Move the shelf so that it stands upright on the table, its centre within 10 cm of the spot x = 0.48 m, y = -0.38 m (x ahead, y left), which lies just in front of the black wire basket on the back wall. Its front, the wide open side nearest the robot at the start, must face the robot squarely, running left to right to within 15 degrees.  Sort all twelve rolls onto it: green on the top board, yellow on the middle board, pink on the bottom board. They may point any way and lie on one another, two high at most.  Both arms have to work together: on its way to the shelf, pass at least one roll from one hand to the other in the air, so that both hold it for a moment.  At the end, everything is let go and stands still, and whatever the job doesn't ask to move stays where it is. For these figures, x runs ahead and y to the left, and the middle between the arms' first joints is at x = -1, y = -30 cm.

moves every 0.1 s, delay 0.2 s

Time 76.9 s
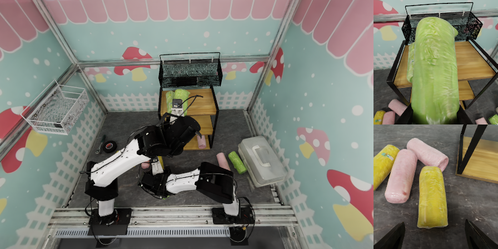C550 R460701340481561577596497526080 L492619357500530595600502500041

R495523509499497500500 L502507529504500500490
R494533512499496500500 L502507541505500499490
R496536512498495499500 L501496545507501494490
R496533509498495499500 L502487543507503491490
R495525506498495500500 L504485535507504491490
R495519504499495500500 L505486533506505491490
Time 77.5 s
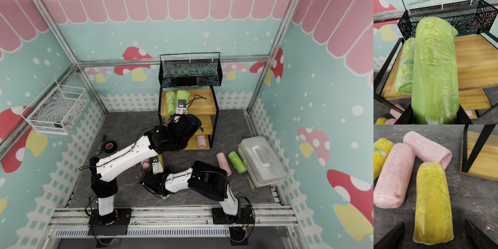C550 R459710345481560577596497526080 L492629370494529595599511503042

R497517503498495499500 L507493534505505493490
R499513501498496499500 L507497530503504494490
R501511498498496498500 L509500526502504495490
R502509497498497498500 L511501516501504497490
R502508496498497498500 L511497509501504497490
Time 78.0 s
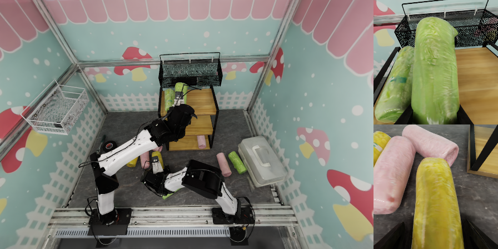C550 R457715348479559577596498528080 L491630384495526597600505503042

R503509496497497498460 L508491504502504496490
R503509496497497497460 L507489503502504495490
R503509496498497497460 L506490503502503496490
R503507497498498498460 L505490503502503496490
R503507497498498498460 L504490503502502496490
